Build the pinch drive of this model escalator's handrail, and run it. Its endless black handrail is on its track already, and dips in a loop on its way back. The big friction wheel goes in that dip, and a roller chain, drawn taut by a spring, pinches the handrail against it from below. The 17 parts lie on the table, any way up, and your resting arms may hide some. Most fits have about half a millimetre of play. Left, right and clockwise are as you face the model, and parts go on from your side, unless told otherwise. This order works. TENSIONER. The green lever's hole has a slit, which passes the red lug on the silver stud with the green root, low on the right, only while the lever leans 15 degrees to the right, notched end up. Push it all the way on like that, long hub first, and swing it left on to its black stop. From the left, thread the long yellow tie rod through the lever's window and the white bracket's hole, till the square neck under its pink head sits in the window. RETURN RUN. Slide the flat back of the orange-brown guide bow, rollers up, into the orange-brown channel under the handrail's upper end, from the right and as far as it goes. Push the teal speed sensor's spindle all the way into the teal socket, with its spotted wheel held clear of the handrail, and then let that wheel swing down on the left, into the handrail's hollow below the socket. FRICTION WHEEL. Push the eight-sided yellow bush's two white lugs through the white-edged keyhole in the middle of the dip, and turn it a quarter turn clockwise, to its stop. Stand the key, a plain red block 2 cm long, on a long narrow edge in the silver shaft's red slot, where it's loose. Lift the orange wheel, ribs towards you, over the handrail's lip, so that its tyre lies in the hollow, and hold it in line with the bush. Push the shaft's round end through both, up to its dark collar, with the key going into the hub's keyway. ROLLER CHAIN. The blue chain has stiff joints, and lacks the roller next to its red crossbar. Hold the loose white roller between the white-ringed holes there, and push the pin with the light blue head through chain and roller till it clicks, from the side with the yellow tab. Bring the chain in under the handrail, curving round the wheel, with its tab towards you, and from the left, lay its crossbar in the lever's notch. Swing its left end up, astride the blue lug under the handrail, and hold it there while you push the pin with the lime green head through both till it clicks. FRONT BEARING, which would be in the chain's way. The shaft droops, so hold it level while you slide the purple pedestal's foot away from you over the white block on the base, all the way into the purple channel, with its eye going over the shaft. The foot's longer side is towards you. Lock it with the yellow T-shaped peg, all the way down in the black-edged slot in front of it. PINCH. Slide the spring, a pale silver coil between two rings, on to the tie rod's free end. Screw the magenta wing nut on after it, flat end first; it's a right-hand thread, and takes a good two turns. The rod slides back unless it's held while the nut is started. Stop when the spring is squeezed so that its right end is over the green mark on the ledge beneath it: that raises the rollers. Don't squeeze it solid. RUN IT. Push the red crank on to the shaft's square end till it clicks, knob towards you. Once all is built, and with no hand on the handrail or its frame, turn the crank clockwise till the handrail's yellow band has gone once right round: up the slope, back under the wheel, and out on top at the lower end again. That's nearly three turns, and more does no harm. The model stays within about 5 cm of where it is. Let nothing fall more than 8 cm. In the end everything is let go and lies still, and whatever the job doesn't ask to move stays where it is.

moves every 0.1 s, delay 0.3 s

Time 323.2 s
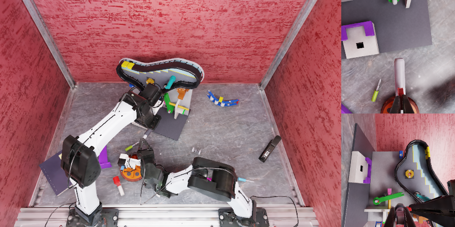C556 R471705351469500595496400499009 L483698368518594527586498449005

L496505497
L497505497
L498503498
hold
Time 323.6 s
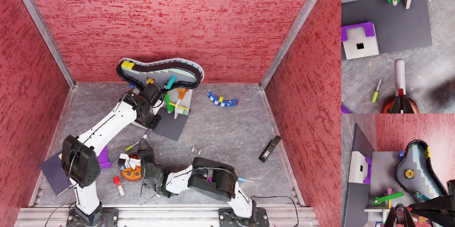C556 R471705351469500595496400499009 L483698368519594528586498449005

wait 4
L502499498
L503498497
L503498497
L503498497
L503498497
L502497497
L501497498
L501497498
L501498498
L501498498
L501498499
L501498499
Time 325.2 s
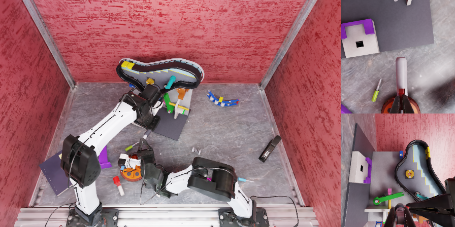C556 R471705351469500595496400499009 L483700368518595526586498449005

L501498499
L501498499
L501498499
L501497500
L500497501
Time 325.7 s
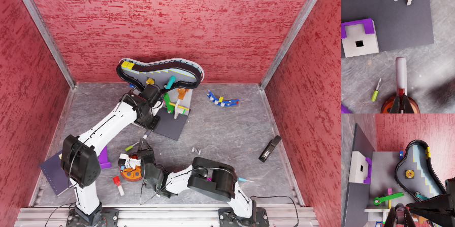C556 R471705351469500595496400499009 L483700368518595526586498450005

L500497501
L500497501
L500498501
L500498501
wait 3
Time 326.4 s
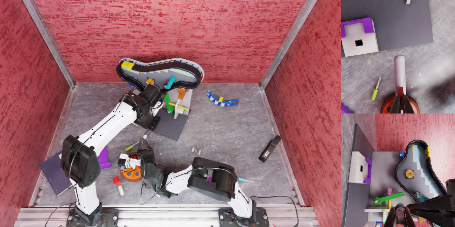C556 R471705351469500595496400499009 L483699367518595526586498449005

hold
L500500502
L499500502
L499501502
L498501502
L498501502
L499502502
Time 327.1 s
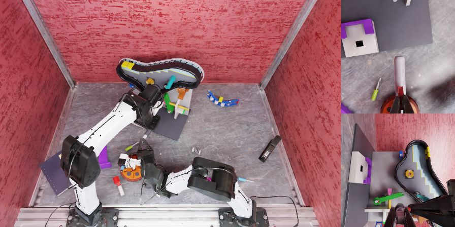C556 R471705351469500595496400499009 L483699367518595527586498449005

L499501501
L499502502
L499502501
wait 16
L499501500
L499502500
L499502501
L499501501
hold
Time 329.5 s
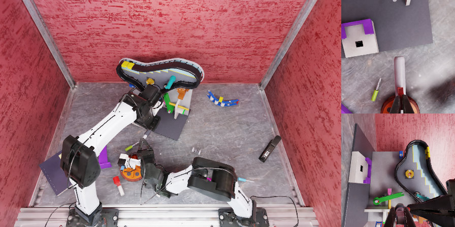C556 R471705351469500595496400499009 L483699367518595526586498449005

L498501501
L498501501
hold
L499500501
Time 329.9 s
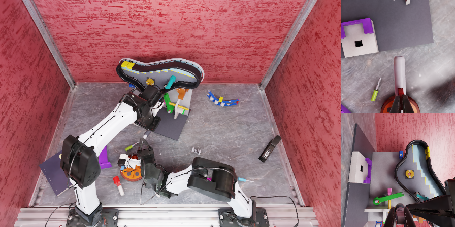C556 R471705351469500595496400499009 L483700367518595526586498449005

hold
L499500501
hold
hold
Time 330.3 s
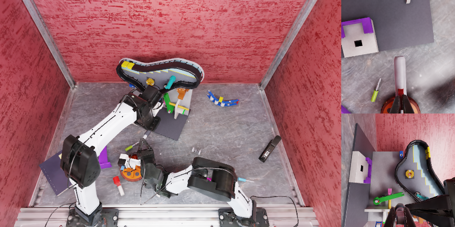C556 R471705351469500595496400499009 L483701367518595526586498449005

hold
hold
hold
hold
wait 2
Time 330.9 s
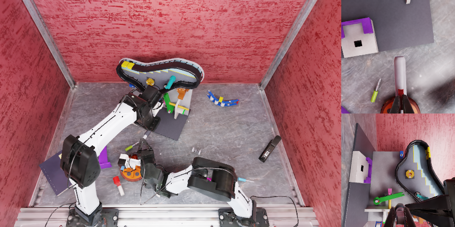C556 R471706351469501595495400499009 L483701368518595526586498449005

L499499500501500500514
L500499500501500500509
L500499500501499501505
hold
L500498501
hold
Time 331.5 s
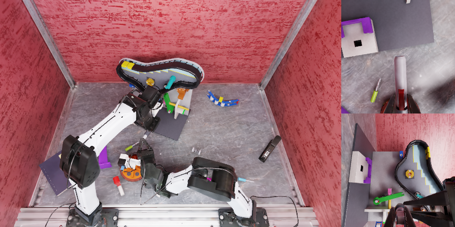C556 R471705351469500595496400499009 L483701367518595526586498449014

hold
L501498500
hold
hold
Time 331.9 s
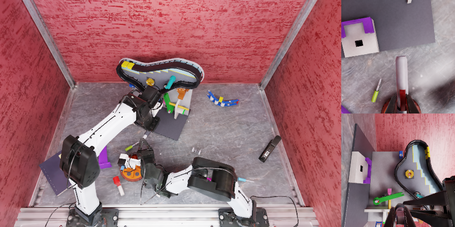C556 R471705351469500595496400499009 L482701368517595527586499449013

hold
hold
hold
hold
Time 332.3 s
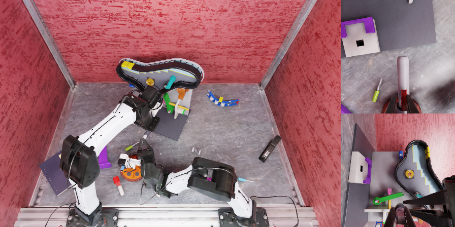C556 R471705351469500595496400499009 L482701368517595527586499449013

hold
hold
hold
hold
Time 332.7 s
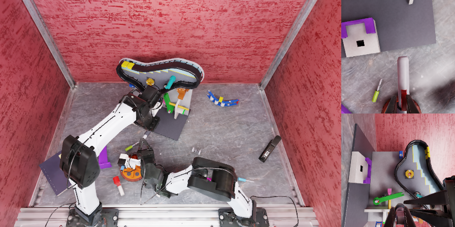C556 R471705351469500595496400499009 L482701368517595527587499450013

L500500500500501500518
L500500500499501500518
L500500500500501500510
hold
L500502499
L500502499
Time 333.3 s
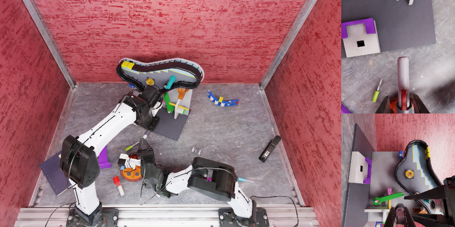C556 R471705351469500595496400499009 L482701368517595528587499450030

L500502499
L500502499
L500502499
L500502499
L500502499
L500502499
L500502499
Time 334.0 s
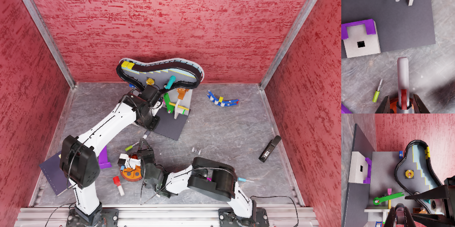C556 R471705351469500595496400499009 L482700368517595528586499449030

hold
hold
hold
hold
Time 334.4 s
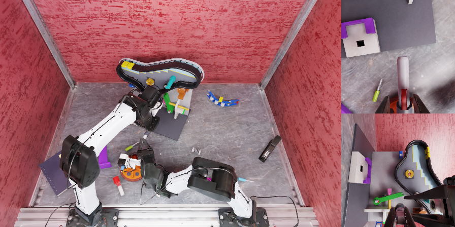C556 R471705351469500595496400499009 L482701368517595527586499449030

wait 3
L500486498
L499471496
L490463493496495498517
L481465489493490498517
L473484484487484498508
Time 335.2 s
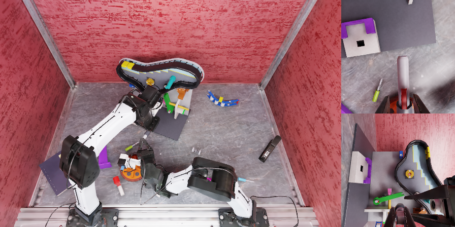C556 R471705351469500595496400499009 L482699368517595528586499449030

L467497482483480498500
L468505483482477497500
L472506484483477496500
L475508485484476495500
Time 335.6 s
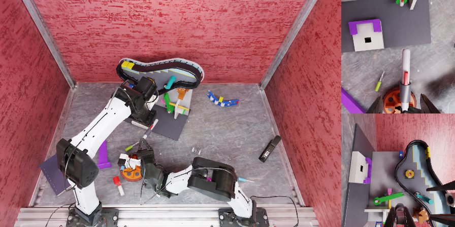C556 R471705351469500595496400499009 L479690367518595527589496454046

L477511484483476495500
L478515484483476495500
L480516484483476496500
L481517484483476496500
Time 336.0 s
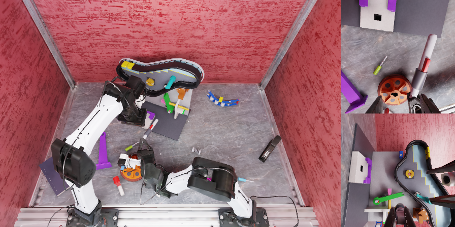C556 R471705351469500595496400499009 L469691364517597516597486479046

L482516485483476496500
L482517485483475495500
L483517484483475496500
L484517483483475496500
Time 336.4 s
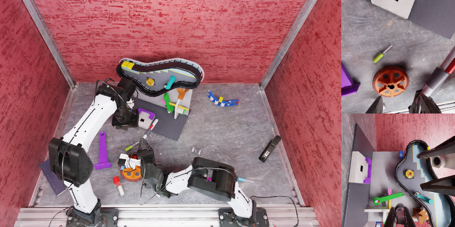C556 R471705351469500595496400499009 L462696361519598506598481504046

L486516484484476496500
L486516484484475496500
L487516484484475496500
L488516484484475496500
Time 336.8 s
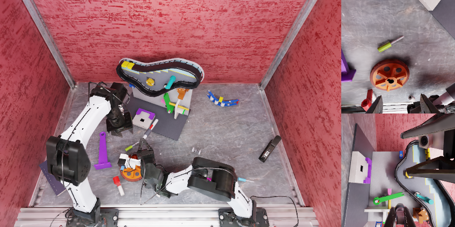C556 R471705351469500595496400499009 L456702358523597496593479530046

L489515484484475496500
L489514483484475496500
L490513483484475496500
L492513482484476496500
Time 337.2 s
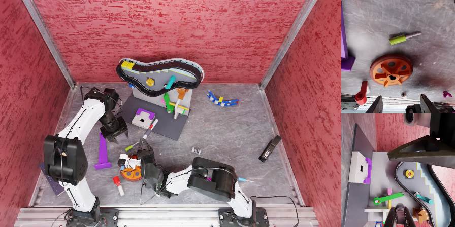C556 R471705351469500595496400499009 L451708354528595489583482554046

L493513482484476496500
L496514482485478496500
L498513484486481496500
L501508488489486497500
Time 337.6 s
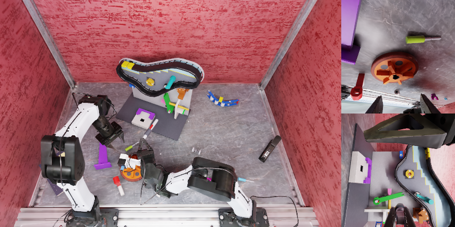C556 R471705351469500595496400499009 L447713351534593484569487571046

L504507491492491498500
L506507492494494499500
L506508491495496499500
L506507492495497499500
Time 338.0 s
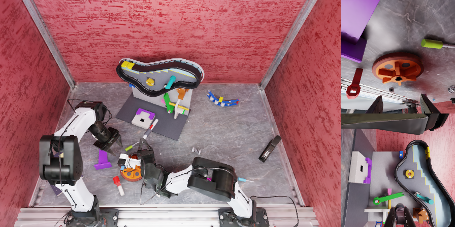C556 R471705351469500595496400499009 L446718347540590481554493584046

L506506492495498499500
L507506492495498500500
L508507490495499500500
L507505491495499500500
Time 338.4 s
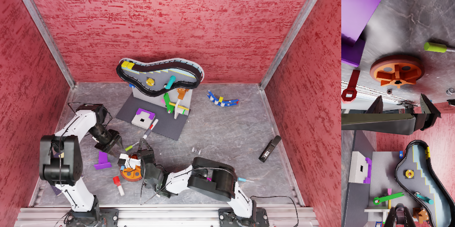C556 R471705351469500595496400499009 L446721346541589482551494586046

L505502492495499500500
L503499493495498500500
L503499492495499499500
L503499492495499499500
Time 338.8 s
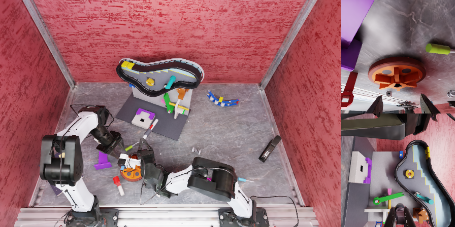C556 R471705351469500595496400499009 L448723345541589482551494585046

L503499491495499499500
L502499491495499500500
L502499492495499500500
L501499494496500500500
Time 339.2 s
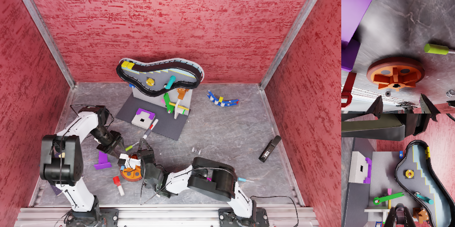C556 R471705351469500595496400499009 L448723346542589482551493586046

L500500496
hold
hold
hold
